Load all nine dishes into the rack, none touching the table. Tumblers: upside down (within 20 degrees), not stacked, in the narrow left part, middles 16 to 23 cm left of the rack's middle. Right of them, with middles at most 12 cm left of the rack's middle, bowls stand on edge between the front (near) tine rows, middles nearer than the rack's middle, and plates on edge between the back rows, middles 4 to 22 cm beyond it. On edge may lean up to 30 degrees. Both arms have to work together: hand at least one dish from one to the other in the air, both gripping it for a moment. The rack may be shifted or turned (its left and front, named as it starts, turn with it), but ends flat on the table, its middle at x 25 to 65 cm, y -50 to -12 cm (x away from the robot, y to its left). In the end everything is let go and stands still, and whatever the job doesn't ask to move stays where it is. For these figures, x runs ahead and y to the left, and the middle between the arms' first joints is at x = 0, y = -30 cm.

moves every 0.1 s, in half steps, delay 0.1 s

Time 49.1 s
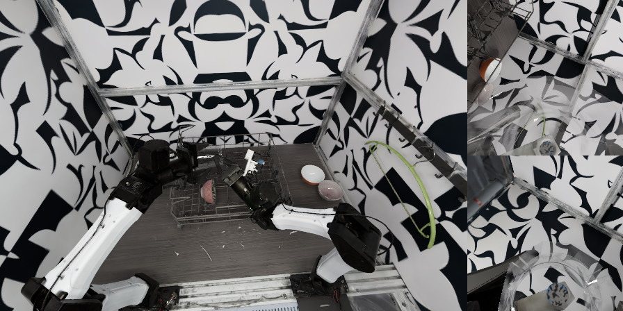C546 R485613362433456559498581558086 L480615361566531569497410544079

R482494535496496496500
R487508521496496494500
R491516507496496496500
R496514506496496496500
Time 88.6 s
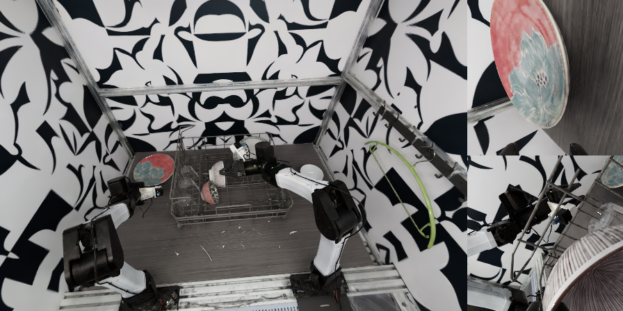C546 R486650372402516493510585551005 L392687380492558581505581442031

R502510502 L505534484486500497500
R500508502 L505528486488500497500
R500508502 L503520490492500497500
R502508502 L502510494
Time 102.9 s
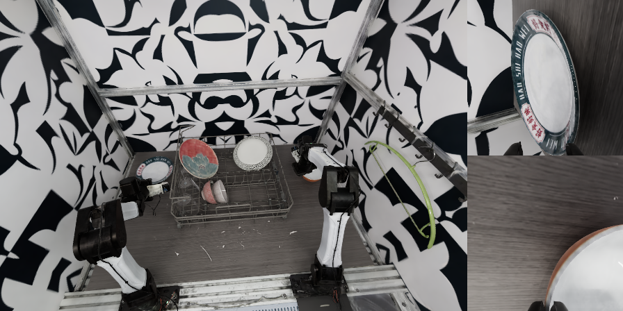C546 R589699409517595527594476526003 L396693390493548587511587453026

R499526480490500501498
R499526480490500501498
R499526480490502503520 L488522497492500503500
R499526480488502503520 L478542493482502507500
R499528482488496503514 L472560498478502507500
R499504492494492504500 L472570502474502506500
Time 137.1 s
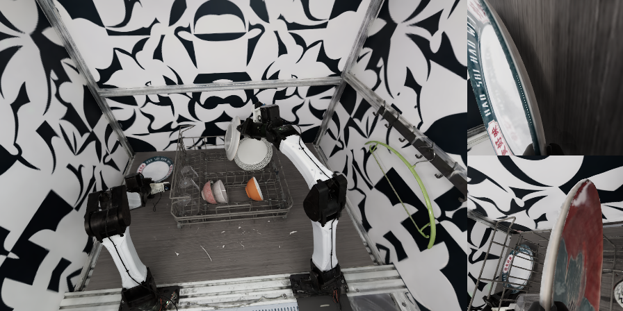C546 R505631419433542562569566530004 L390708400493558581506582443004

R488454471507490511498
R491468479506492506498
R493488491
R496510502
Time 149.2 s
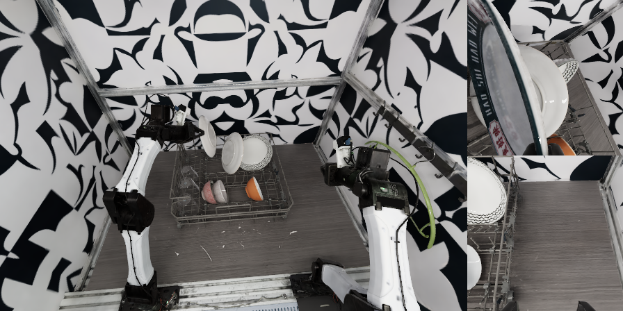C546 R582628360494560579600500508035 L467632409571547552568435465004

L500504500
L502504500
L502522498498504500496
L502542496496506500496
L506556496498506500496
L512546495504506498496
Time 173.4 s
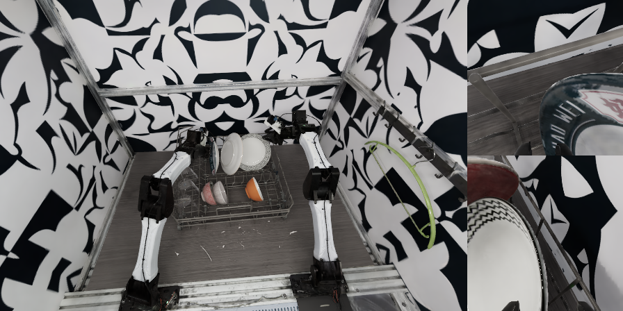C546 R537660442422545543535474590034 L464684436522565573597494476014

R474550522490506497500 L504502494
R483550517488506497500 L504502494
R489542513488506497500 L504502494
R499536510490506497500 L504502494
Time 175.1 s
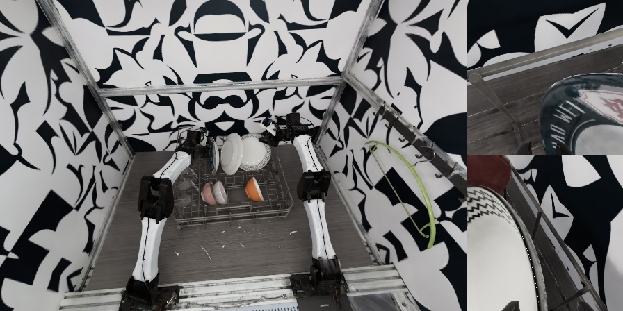C546 R534668445423548543537479590034 L464684436522565573597494476014

R498490498 L504502494
R500482498 L504502494
R500478498 L504502494
R500472496 L504502494
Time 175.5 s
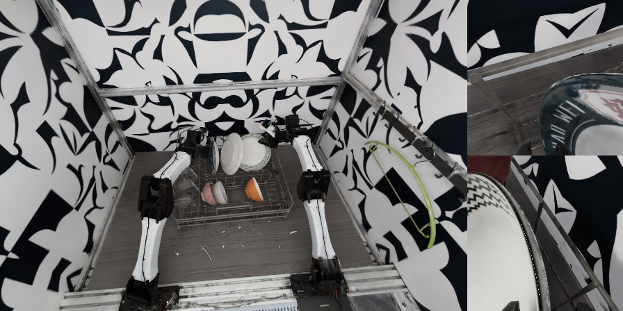C546 R534671445423549542537481591034 L464684436522565573597494476014

R500468496 L504502494
R500472498 L504502494
R500486498 L504502494
L504500494
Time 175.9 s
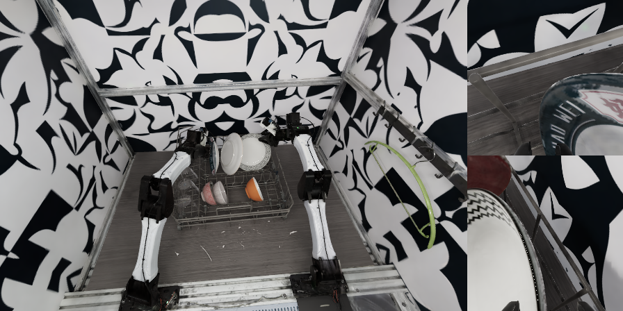C546 R534666445423547543537477590034 L464684436522565573597494476014

R500508500 L504502494
R500508500 L504502494
R500508500496500500477 L504502494496500498505
R500510500496500500477 L504502494
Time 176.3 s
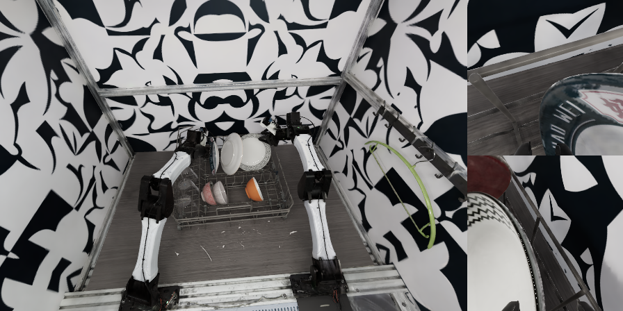C546 R534665445423547544537477590023 L464684436522565573597494476014

R500518500496500500487 L504502494
R502526506 L504500494
R503532508 L504502494
R503530508 L504502496
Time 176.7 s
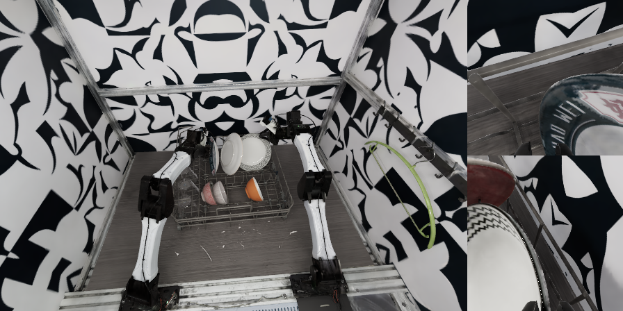C546 R534663444423546543536477590010 L464684436522565572597494477014

R503528508496502498490 L504500496
R504522506496502498490 L504502496
R505514508 L504502496
R505514508498504496500 L504500496
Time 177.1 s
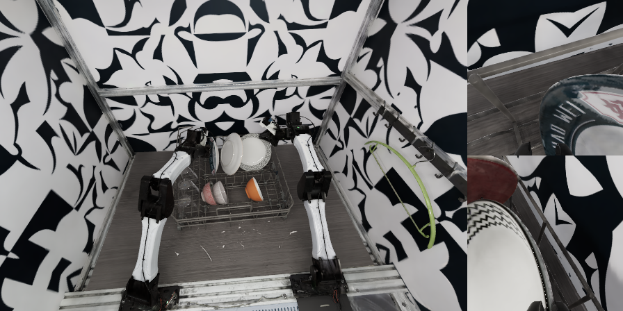C546 R533665444422546542535478591004 L463684436522566572597493477014

R505514508498504496500 L504502496
R506504498506504496497 L504502496
R507498488512504499497 L504500496
R509492481518506497497 L504502496
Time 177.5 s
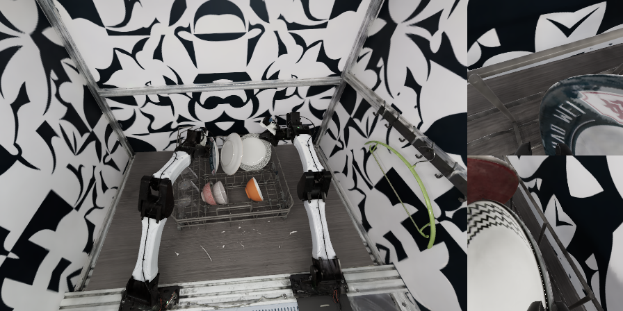C546 R533665444421544542535477591004 L463684436522566572597493477014

R508480474526506498497 L504500496
R504484472524504496497 L505502492
R504484468524502496497 L505502486
R502486466526502496497 L505502482
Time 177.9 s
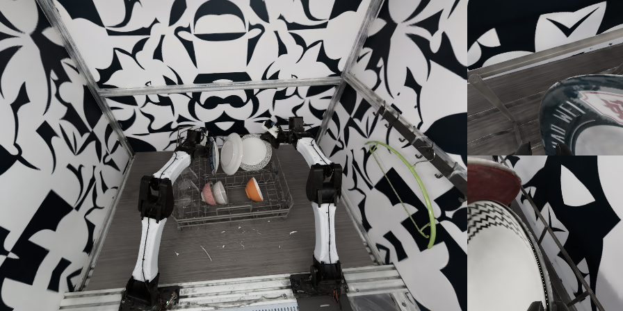C546 R534662439421537549538467586004 L463684436522566572597493477014

R502486464526502496497 L505504478
R503488462526502496497 L506504474
R502490464526502496497 L504506470
R502494474518500493497 L504506472494500498500
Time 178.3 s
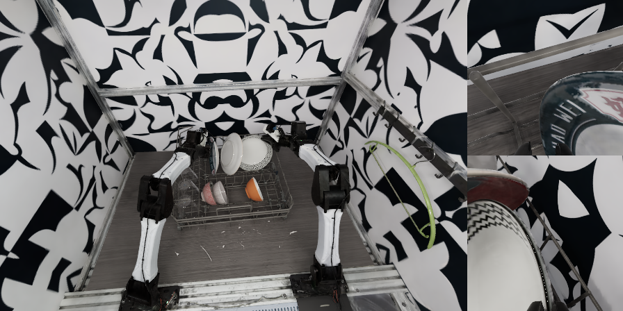C546 R535660434421529554539456581004 L463684436522564574597494477014

R501498484511500493497 L504506472492500497500
R501502492505500492497 L504506474492500497500
R501502492505500492497 L504506474492500497500
R501502492505500492497 L504506474490500497500
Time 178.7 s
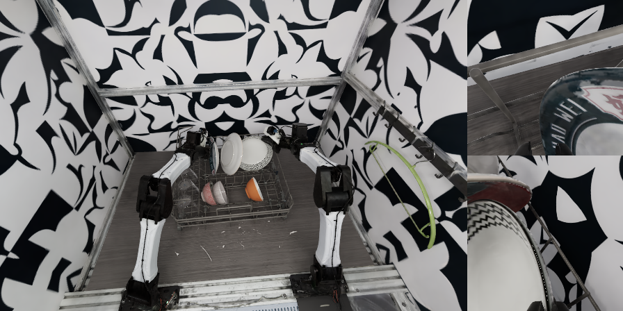C546 R535659433421528554539455580004 L463684436522563574597494476014

R501502492505500492497 L504506474490500497500
R501502492505500492497 L504506474490502497500
R500502494505500492497 L504506474490502497500
R502504496502502494497 L506506474490500497500
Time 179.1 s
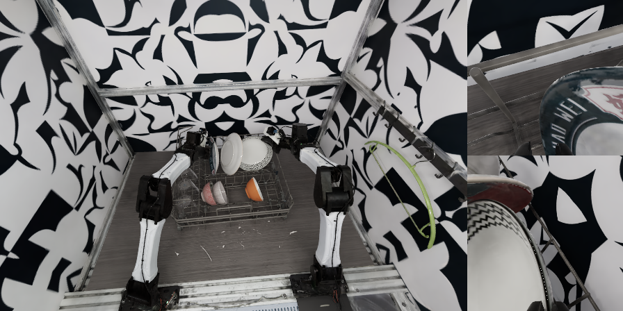C546 R534659432421527554538453579004 L463684435522563574597494477014

R504506498 L506506476490502497500
R506506500 L506506476490502497500
R508508503 L506506476490502497500
R506508502 L506506476490502497500
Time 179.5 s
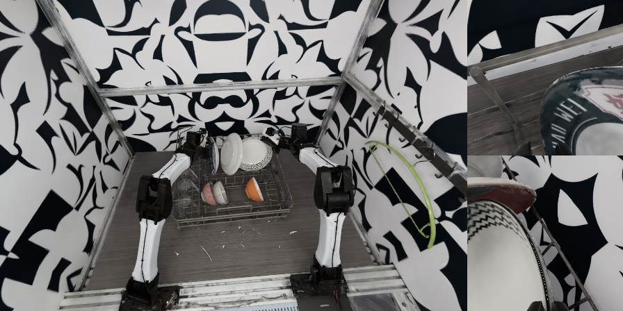C546 R534658432421528555537451579004 L463684435522563574597494477014

R504508502 L506506476490502497500
R504508502 L506506476490502497500
R504508502 L506506476490502497500
R504508502 L503504488490502497500
R504508502 L500504500490502497500
R504506500 L500502500490502497516
R504506502 L502502502494502498515
R504506502 L504502506500502498511
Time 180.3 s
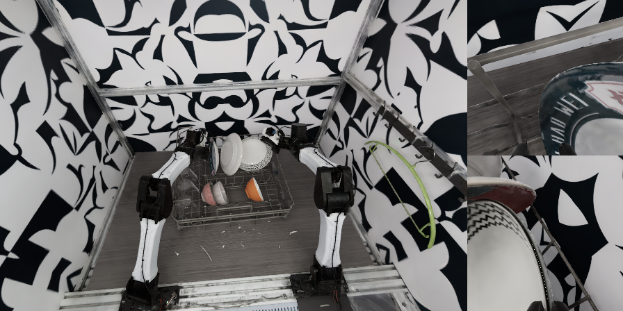C546 R534658432421528555537451579004 L463686432522570568597491478028

R504506502 L503490520510502501500
R504506502 L504480530518502501500
R504506502 L504476534520504499500
R504506502 L504474536522504499500
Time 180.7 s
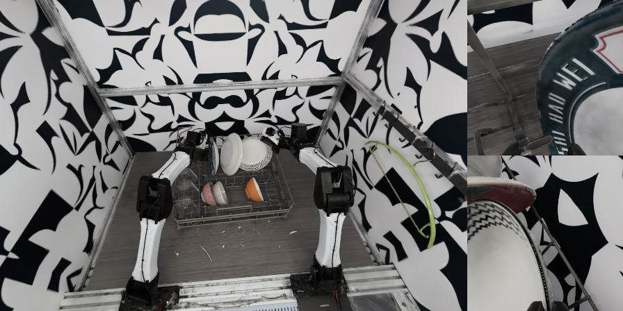C546 R534658432421528555537451579004 L463687430522573565597490479029

R504506502 L504476534520502499500
R504500502 L501468520518502501500
R504496502 L496458504514502501500
R504492504502500500497 L491444487510500501500
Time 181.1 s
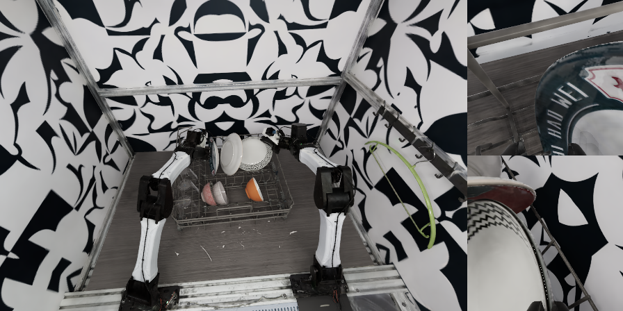C546 R534658432421528555537451579004 L464685433523569569597491477029

R504488506504498500497 L490428473506500500500
R503486508508498501497 L489394461508500501500
R501484510512496501497 L487364453508500501500
R503484512516496501497 L486340441508500501500
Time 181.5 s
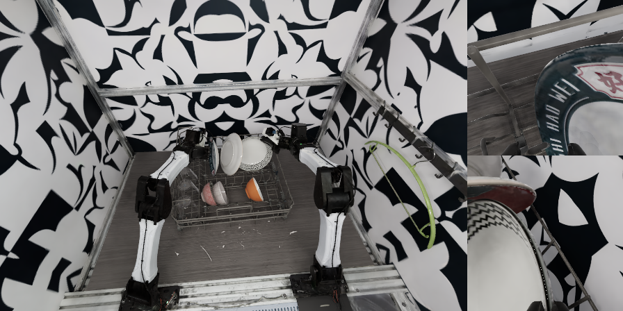C546 R534658432421528555537451579004 L463679430523569569597491477029

R501484514520494503497 L484334433
R501482516522494503497 L485330427
R501482516526494504497 L485330423
R501482518528494504497 L466336408502496502500
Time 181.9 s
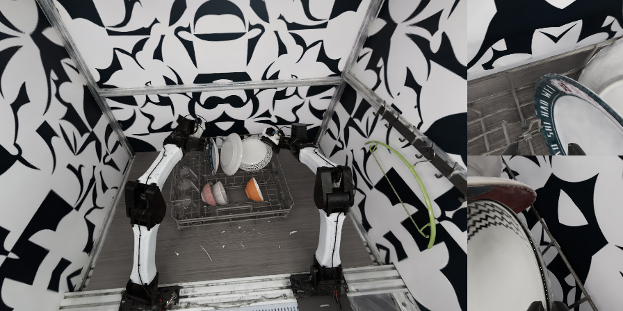C546 R534658432421527554537451579004 L461656423523566571597491477029

R501480520530494502497 L449346394502494502500
R499480522532494502497 L416372372500488504500
R499480522534494502497 L393388363504484506500
R499478522536494502497 L376412351504478506500
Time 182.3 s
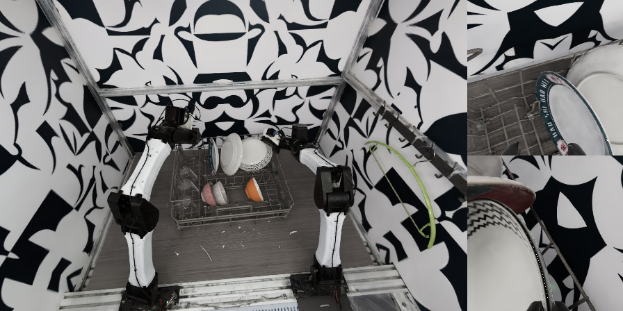C546 R534659432420525554537449578005 L454635408521565573597491479029

R498478524536494500497 L378430348506478506500
R498482524534496500497 L392452343505478508500
R498486524534496500497 L400470339505480508500
R498486524532496500496 L409490334505478508500
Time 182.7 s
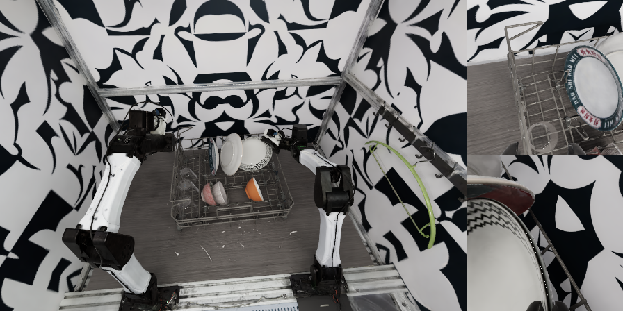C546 R534659432419522554536447577005 L436626384512564576599493490029

R499486522530496500496 L415502332507478509500
R499486520528496500496 L427520333507478509500
R499484518528498498496 L435534337507478511500
R501484518526498498496 L451542366505480508500
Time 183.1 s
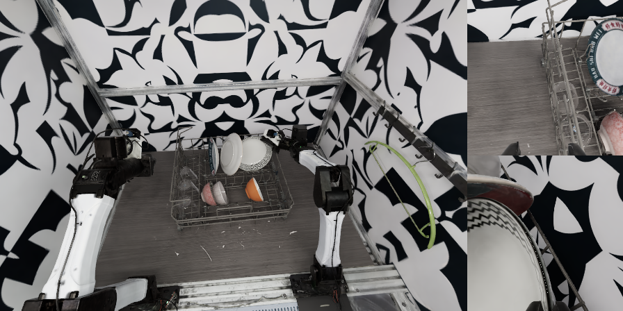C546 R534659433419521554536446576006 L424627357502561579600496501029

R501484518526498498496 L463544393503484508500
R501486518526498498496 L476532442502490506500
R499486518526498498496 L484526473498492506500
R499484518526498498496 L491514491498496504500
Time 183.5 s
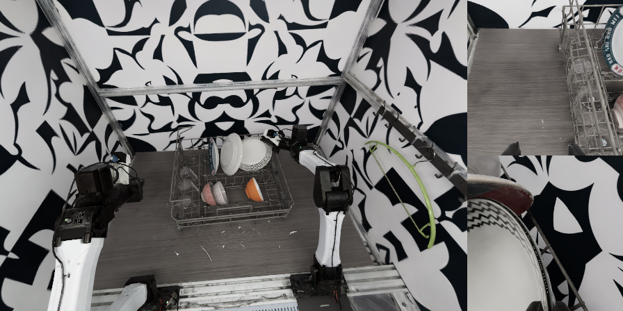C546 R534659433419521554536446576006 L420630344496558582600498507029

R501484518526498498496 L492512493
R499484518526498498496 L493512491
R501484518526498498496 L495510492
R501484518526498498496 L494510494
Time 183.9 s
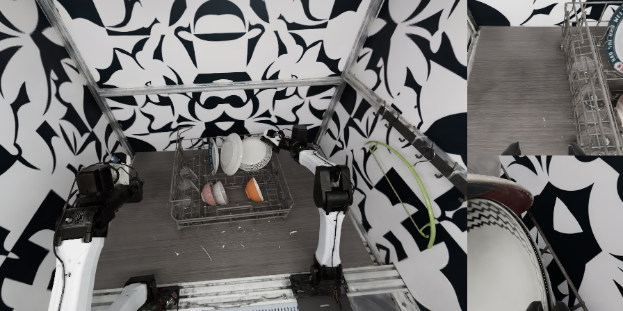C546 R534659433419521554536446576006 L419632345495560580600498507029

R501484518526498498496 L496502494
R499484518526498498496 L496498496
R499484518526498498496 L498498498
R501484518526498498496
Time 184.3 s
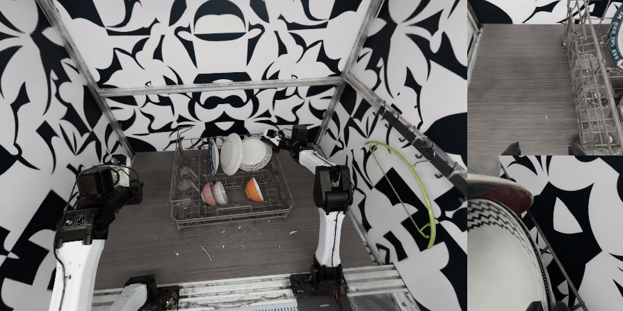C546 R534659433419521554536446576006 L419633344494559580600499508029

R501484518526498498496
R501484518526498498496
R501484518526498498496
R499484518526498498496
R501482516524498498496
R501478514522498497496
R501474514518498497496
R499472512516498497496
R501470512518498497496
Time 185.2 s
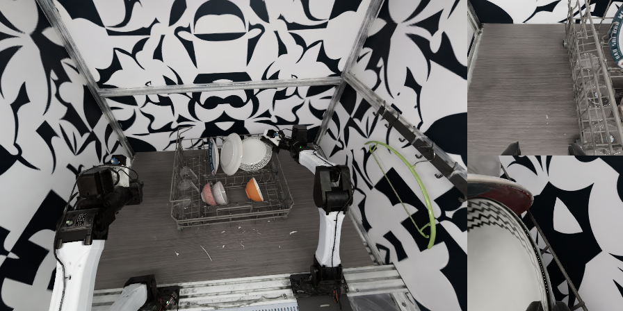C546 R534659433419522554536446576006 L419633344494560580600499508029

R501470514518498499496
R501468514522496499496
R501468516522496499496
R501468516524498500496
R501468518526496500496
R501468518526496500496
R501468518526498500496
R501468518526498500496
R501468518526498500496
R501466518526498500496
R501468518526498500496
R501468518526496500496
R501468518526496500496
R501466518526498500496
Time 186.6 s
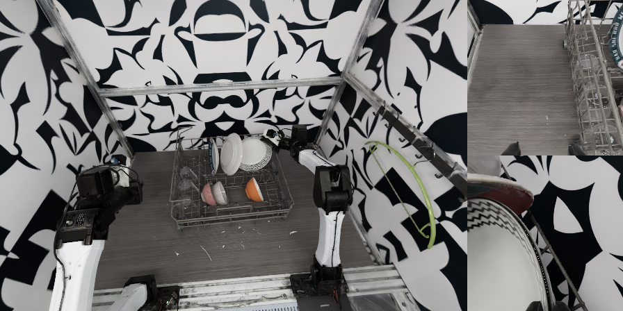C546 R534659433419522554536446576006 L419633344494559580600499508029

R501466516526498500496
R501466516526498500496
R501466516526498500496
R501466516526498500496
R501466516526498500496
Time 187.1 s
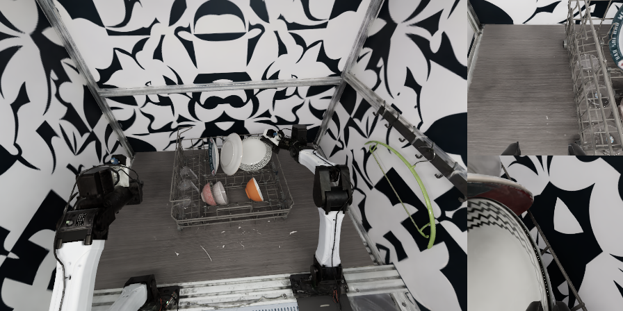C546 R534659433418522554536446576006 L419633344494559580600499508029

R501466516526498500496
R501466514526498500496
R501466514526498500496
R501466514526500500496
R503466516528500500496
R503466516530500500496
R503466516532502500496
R503466516534502500496
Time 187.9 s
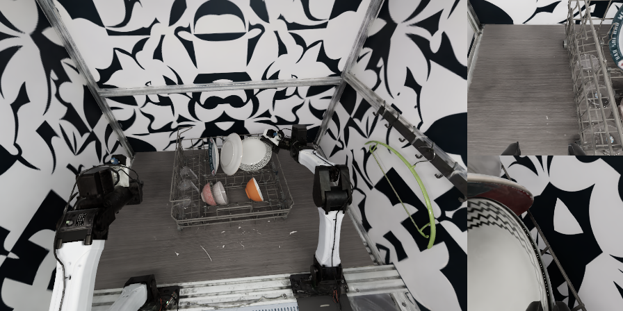C546 R534659433418521554536445576006 L419633344494559580600499508029

R503466516536502500496
R503466518536504500496
R503466516534504500495
R501464510528504502496
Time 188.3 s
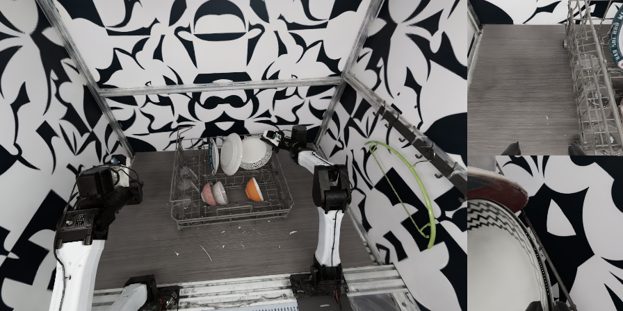C546 R534659435419517556536438570006 L419633344494559580600499508029

R501468508524502502496
R501470508522502503496
R501470508520502505496
R503472508520504505496
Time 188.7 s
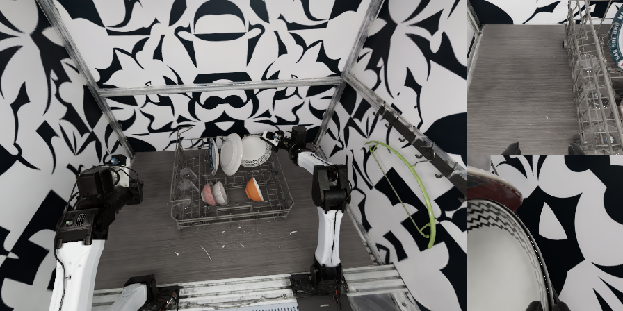C546 R534658436420514558536433565006 L419633344494559580600499508029

R504474506518504505496
R504474506518502505496
R504476506514502505496
R504476504510502507496
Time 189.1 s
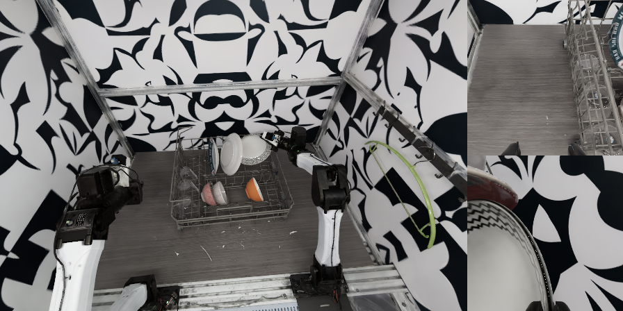C546 R533657436420511559536430562006 L419633344494559580600499508029

R504478502510502507496
R504478502510502505496
R504478504508502505496
R504478504508502505496
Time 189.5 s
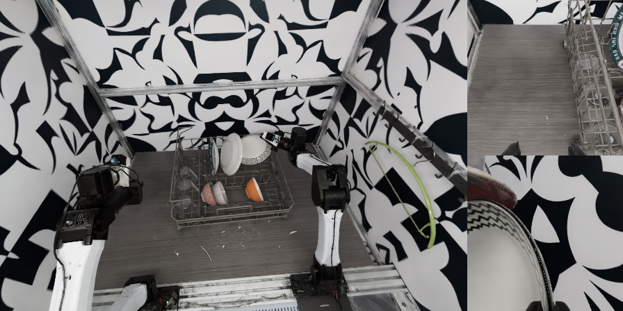C546 R534657436420510559537430561006 L419633344494559580600499508029

R504478504508502505496
R502478504508500503496
R502478502508500503496
R500478502508500501496
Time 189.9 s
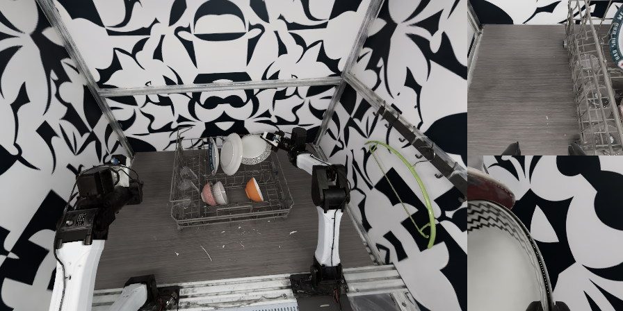C546 R534657437420509560538431562006 L419633344494559580600499508029

R500478502508500501496
R500478500508500501496
R500480500508500501496
R500484500504500500496
R500488500500500500496
R500492500496500500496
R500496500492500499496
R500500500490500499496
R500504500486500499496
R500504500486500499509
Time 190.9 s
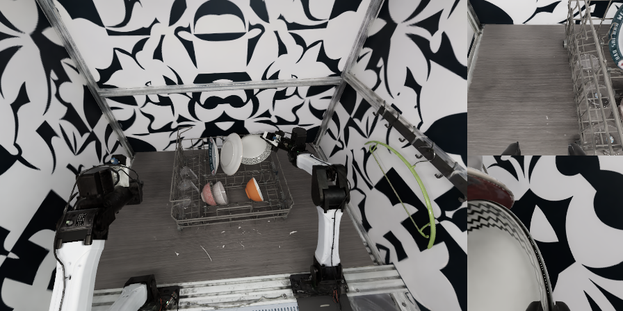C546 R534657437420509560538431562006 L419633344494559580600499508029

R500504500486500499500
R500504498488500499500
R498504494488498499500
R498504494488498499500
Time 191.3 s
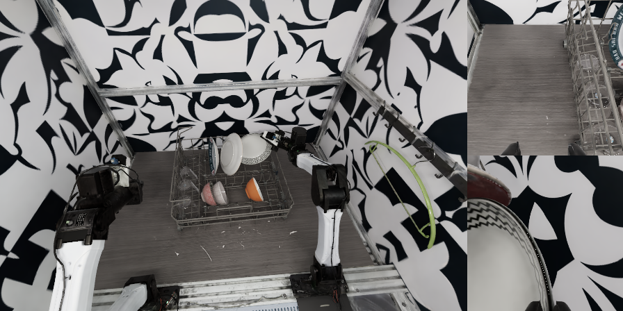C546 R534657438421510561539431561006 L419633344494559580600499508029

R498504494486498499514
R498504494488498501500
R493506487484494503496
R482516477482488505489
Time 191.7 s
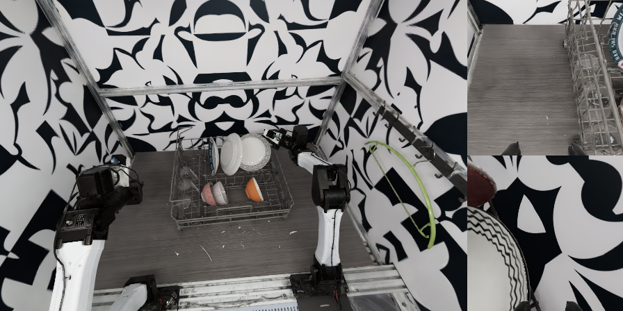C546 R538656440425511565540429558010 L419633344494559580600499508029

R476514476482488505500
R477508478488488505500
R481502481492490505500
R485496485496492504500
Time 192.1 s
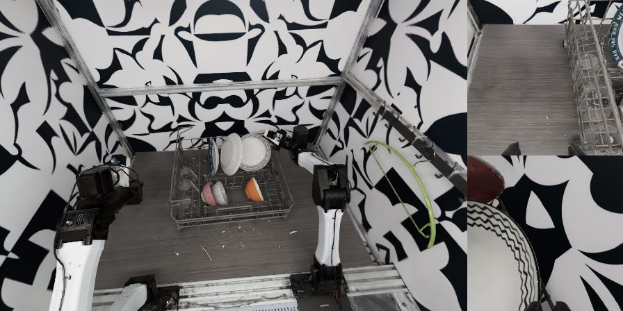C546 R537659439423514562539433563006 L419633344494559580600499508029

R489494489498496502506
R492496493500498502506
R498494496
R500494498
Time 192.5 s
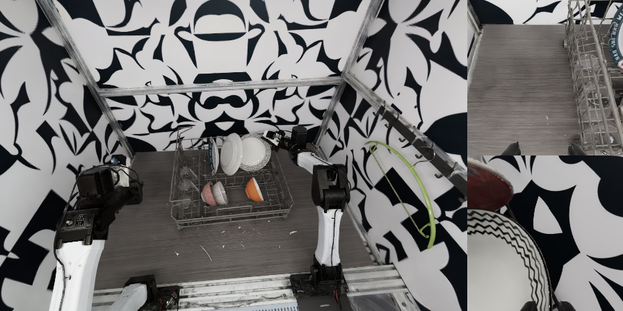C546 R535659438421514560539435566012 L419633344494559580600499508029

R502492498
R502492500
R502494500504502498508
R502496502502502498508
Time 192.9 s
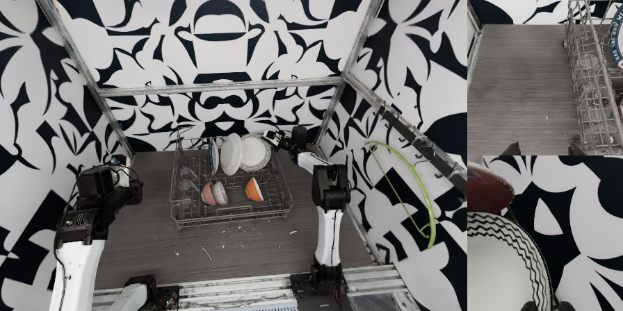C546 R535658437421514560539435565016 L419633344494559580600499508029

R502500502502502498505
R502502504
R502502504
R502502502
R502502502500500500508
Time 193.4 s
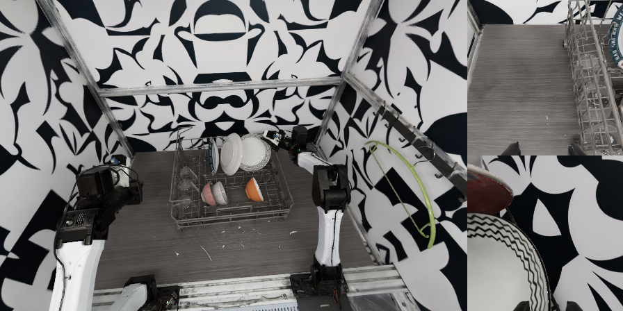C546 R535658437421513560539434565020 L419633344494559580600499508029

R502502502500500500508
R502502502500500500505
hold
hold
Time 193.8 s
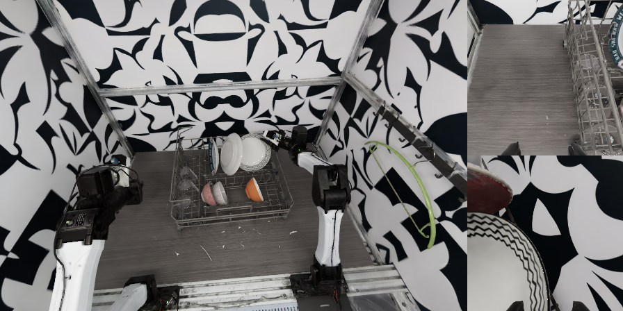C546 R535658437422513561539434565028 L419633344494559580600499508029

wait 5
R508506503486500501500
R516508505472500502500
R520512505456500503500
R526518506446500502500
R530538504436500504500
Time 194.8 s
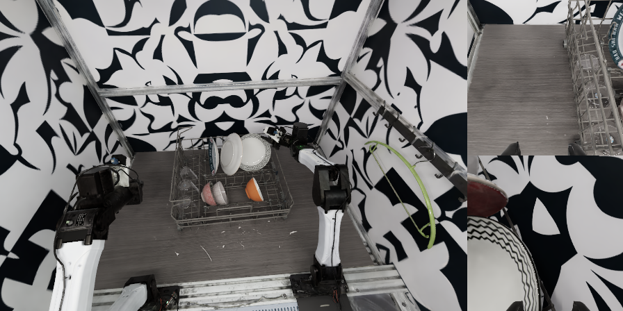C546 R537653439422519560539440570028 L419633344494559580600499508029

R528560502427500505500
R512588503426498505500
R496602504427498505500
R484600503437498506500
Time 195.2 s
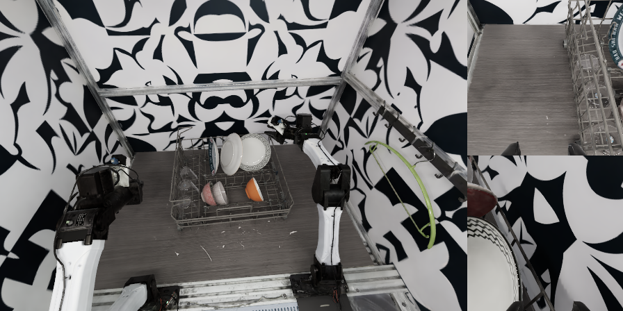C546 R540654443423531555540457581028 L419633344494559580600499508029

R478590503445498506500
R476572500460498505500
R470556500470496504500
R470550498478498503500
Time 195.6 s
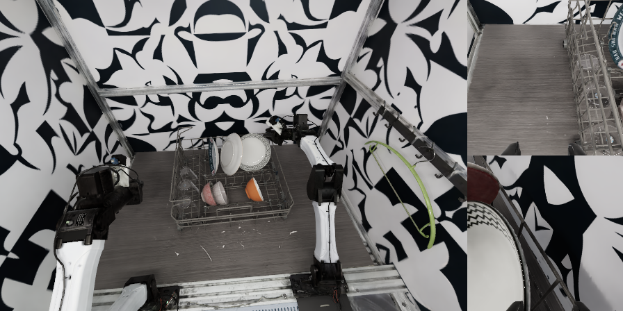C546 R539661444422538550541471586028 L419633344494559580600499508029

R470546502482498503500
R478544501484500503500
R486542503484500501500
R494540502486500501500
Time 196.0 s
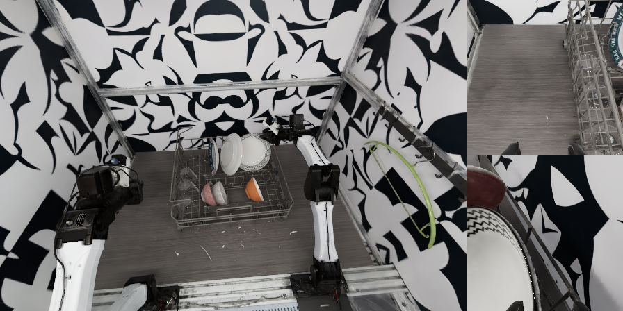C546 R535662444421539548540473587028 L419633344494559580600499508029

R496536502486500501500
R496538500486500501500
R496538500486500501500
R496534498488500501500
